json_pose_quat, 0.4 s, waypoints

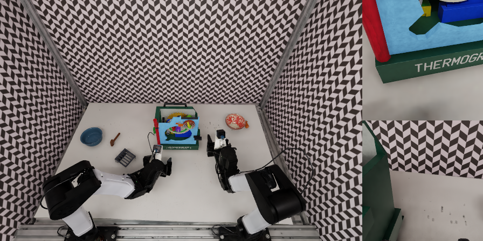R 389 -208 148, 98 13 -13, 14 -99 2, 48. L 316 42 69, 86 -22 -46, -23 -97 3, 81. Camera -109 -52 870, 64 0 -77, 0 -100 0
{"right": {"position": [0.389, -0.208, 0.148], "rotation": [0.037, -0.750, -0.060, -0.657], "gripper": 0.048}, "left": {"position": [0.316, 0.042, 0.069], "rotation": [0.072, 0.851, -0.091, 0.513], "gripper": 0.081}}

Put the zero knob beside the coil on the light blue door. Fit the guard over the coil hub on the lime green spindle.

{"right": {"position": [0.389, -0.258, 0.138], "rotation": [0.057, -0.761, -0.102, -0.638]}, "left": {"position": [0.281, 0.067, 0.109], "rotation": [0.087, 0.870, -0.013, 0.484], "gripper": 0.094}}
